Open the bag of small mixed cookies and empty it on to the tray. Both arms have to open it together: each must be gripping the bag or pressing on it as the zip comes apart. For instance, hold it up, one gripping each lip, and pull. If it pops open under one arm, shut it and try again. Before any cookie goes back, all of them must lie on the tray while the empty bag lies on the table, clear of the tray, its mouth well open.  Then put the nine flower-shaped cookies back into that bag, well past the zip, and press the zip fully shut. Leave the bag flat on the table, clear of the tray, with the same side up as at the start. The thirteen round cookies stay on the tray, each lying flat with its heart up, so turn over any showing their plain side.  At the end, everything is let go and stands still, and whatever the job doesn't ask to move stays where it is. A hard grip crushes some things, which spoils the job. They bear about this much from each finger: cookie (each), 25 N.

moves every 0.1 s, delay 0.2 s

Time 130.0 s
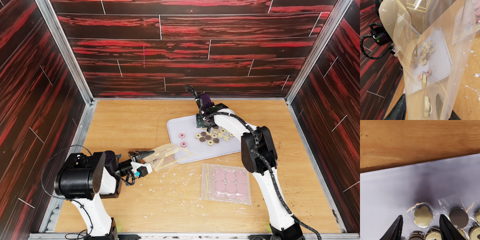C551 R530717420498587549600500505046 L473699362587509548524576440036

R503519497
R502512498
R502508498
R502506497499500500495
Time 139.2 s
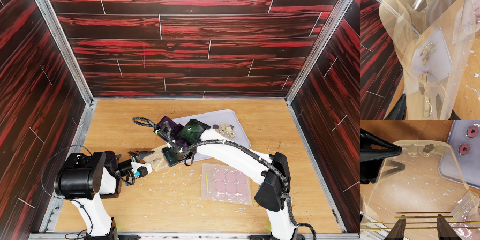C551 R493682349478595522587509548039 L473699362587509548524576440036

R533476489502496501507
R559499500501490498505
R579515509501484497500
R591522521502479498500
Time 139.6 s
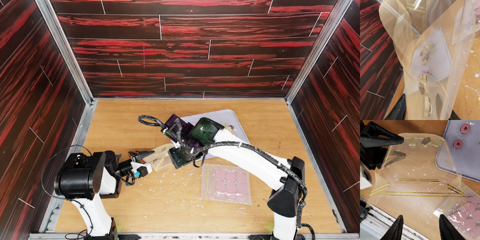C551 R500675344477595521586509551045 L473699362587509548524576440036

R588520527504474500500
R571523542506470502500
R559530553505467501500
R542535569505466501500
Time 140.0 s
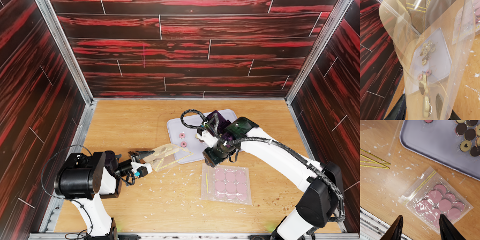C551 R533685351482597515580506560046 L473699362587509548524576440036

R530542578504466500500
R520542586504468500500
R517536590505470500500
R513526577505474501500
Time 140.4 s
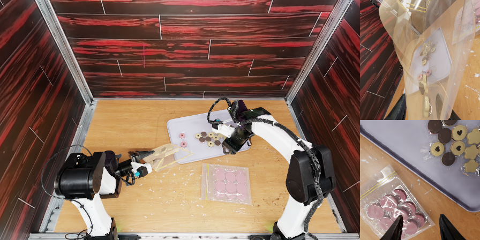C551 R551701373481598509564505577046 L473699362587509548524576440036

R512520559504478500500
R505508525500484501500
R499499504498489501500
R496494492497494501500
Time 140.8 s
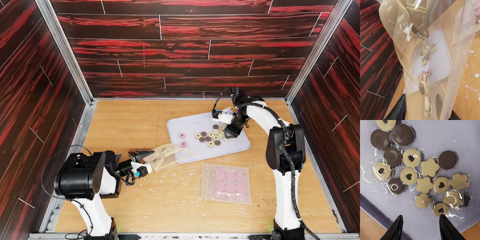C551 R558713401480597512546499589046 L473699362587509548524576440036

R495493491497496502500
R495494492497498502500
R495493493498498502500
R495494495
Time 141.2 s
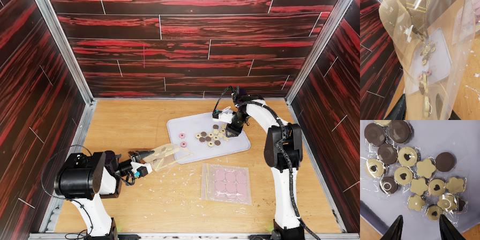C551 R558714402480597510541499591046 L473699362587509548524576440036

R497494497
R498495499
R499495501
R500495501
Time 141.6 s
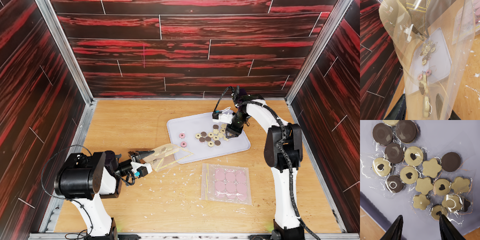C551 R558713400479597507540502592046 L473699362587509548524576440036

R500496501
R500497501
R500497501
R501497501
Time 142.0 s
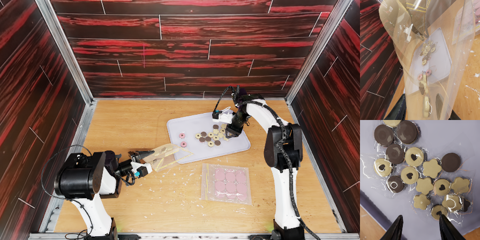C551 R557713400478597507540502592046 L473699362587509548524576440036

R500497501
R500497501
R500497501
R500497501
R500498501
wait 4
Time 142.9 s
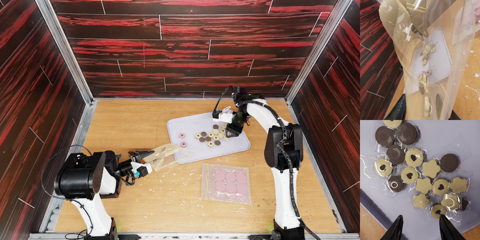C551 R557712400478597508540501592046 L473699362587509548524576440036

R498507501502491509495
R496514501504482518495
R493518500505476523494
R494518501506476524494
R493519501505482518494
R490525498502487512500
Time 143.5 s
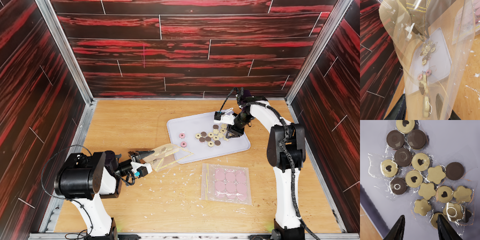C551 R556714400466594507529503596041 L473699362587509548524576440036

R491533494498492507500
R494537494496495504500
R496538493495497502500
R498537493495498501500
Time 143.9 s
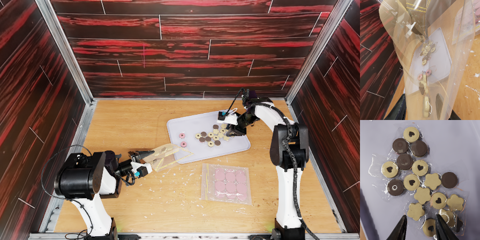C551 R556714403453587510516497599036 L473699362587509548524576440036

R498531493495498501500
R498527493495499501500
R498525493494499501495
R498525492493499501495
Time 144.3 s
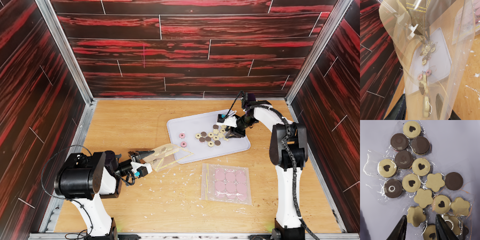C551 R556718403452587510515496599036 L473699362587509548524576440036

R498524491493499501494
R498524491493499501494
R499520492494499501494
R499512494496499501500
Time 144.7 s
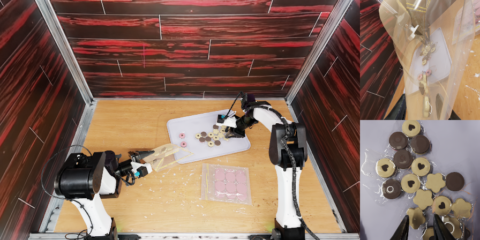C551 R556720403452587509515497599029 L473699362587509548524576440036

R500511495497499500500
R502511495497500499500
R502510496497500498500
R502510496497500498500
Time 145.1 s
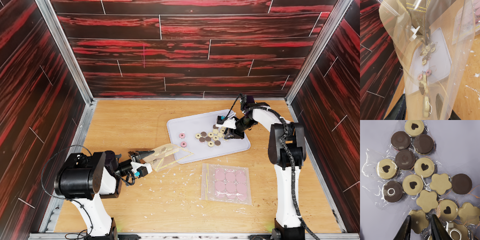C551 R555721402449586508514499599025 L473699362587509548524576440036

R503510496497500498500
R502510496498500498500
R502510496498500497500
R502510496498500497500
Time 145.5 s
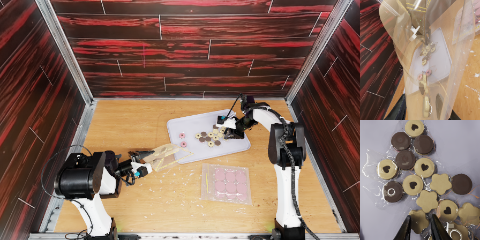C551 R555721402449585507514500599025 L473699362587509548524576440036

R502510496498500497500
R502510496498500497500
R503510496498500497500
R503510496498500497500
R503510496498500497500
R502510496498500497500
R502510496498500497500
R502510496498500497500
R502510496498500497500
R503510496498500497516
R502510496498500497516
R503510494497500497510
R503510492496500497500
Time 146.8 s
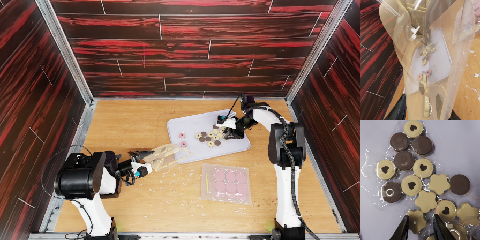C551 R555721403448585508514499599035 L473699362587509548524576440036

R503510492496500497500
R503510491496500497500
R503500491496500497500
R503490492496500497500
R503481492496500497500
R503471493496500497500
R505466497499500497507
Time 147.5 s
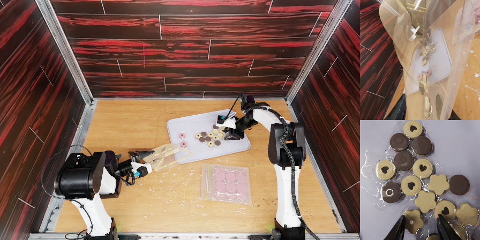C551 R555721403448585508514499599040 L473699362587509548524576440036

R505463501502500498506
R507468502504500499500
R509473502504500500500
R507474505505500500500
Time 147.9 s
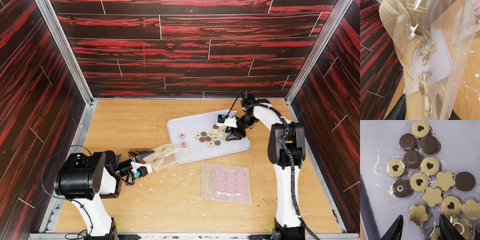C551 R556718400450587501513506599046 L473699362587509548524576440036

R505474507506501500500
R504473508507501500500
R504474509507501500500
R504474509507501500500
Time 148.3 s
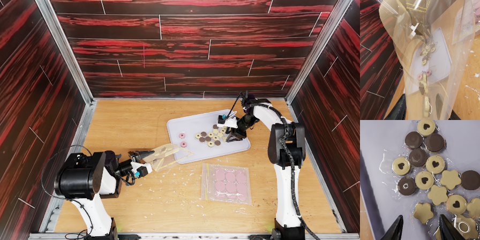C551 R556718398451587499512508599046 L473699362587509548524576440036

R504474509507501500500
R503475509507501500500
R502477507506501500500
R501480505505501500500
R500487503503500500500
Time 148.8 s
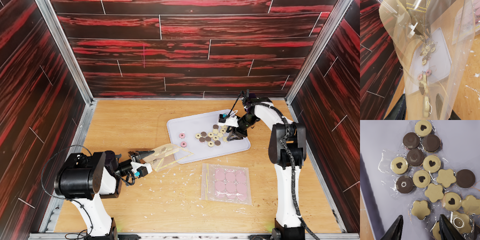C551 R557717399451587500513507599046 L473699362587509548524576440036

R500497501
R500504499
R500506498
R500506499
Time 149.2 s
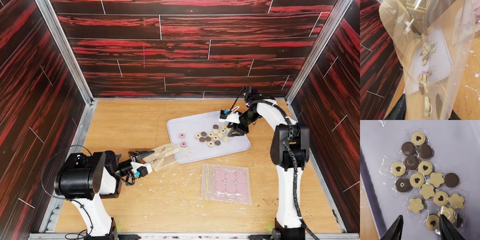C551 R557710401451587506513501599046 L473699362587509548524576440036

R500506499
R500506499
R500505499
R500505499
R500505499
R500505499
R494516496499508500500
R489526493499516500500
R489528494500514500500
R491511507505510500500
R491500517509505501500
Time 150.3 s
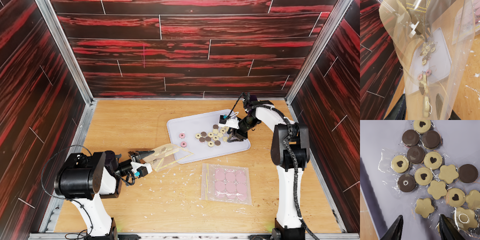C551 R557717397452587503518506598046 L473699362587509548524576440036

R492505511507503501500
R494506506505502501500
R494505505504501501500
R494503504503501500500
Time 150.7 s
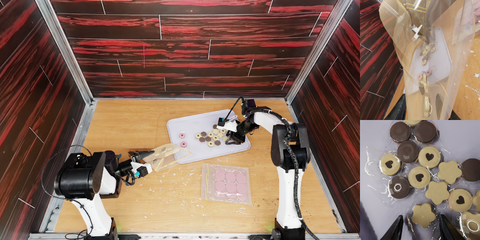C551 R557723398452587509526505596046 L473699362587509548524576440036

R494502502
R495502501501500500495
R495502500501500500495
R495502500501500500494
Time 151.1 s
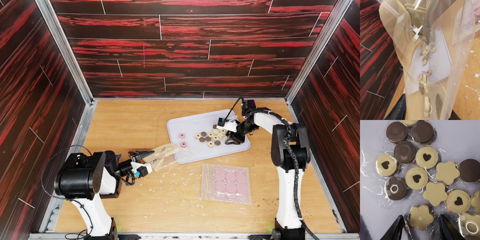C551 R556723399452587511527503596045 L473699362587509548524576440036

R495502500501500500494
R495502499500500500494
R495502497500500500494
R496502497499500500494
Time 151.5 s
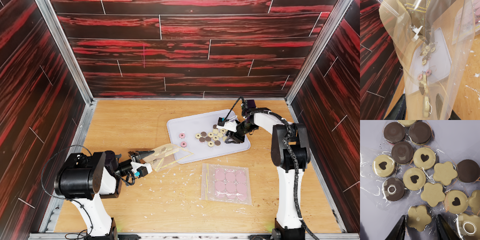C551 R556723399452587512527502596038 L473699362587509548524576440036

R497501496499500500494
R498501497499499500494
R499502497499499500494
R500501498499499500495
